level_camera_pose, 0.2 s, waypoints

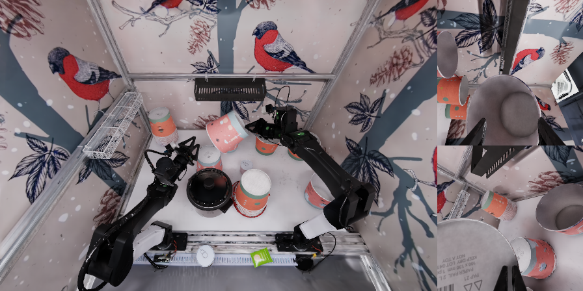R 134 507 555, -70 38 61, 62 75 25, 4. L -107 538 485, 50 -17 85, -20 -98 -8, 50. Camera 849, 0 75 66, 100 0 0
R534627389430538561562575525004 L473634371550483585480402492050

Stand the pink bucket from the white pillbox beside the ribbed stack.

R519626391413511548516598507000 L473634371549483585481402492050
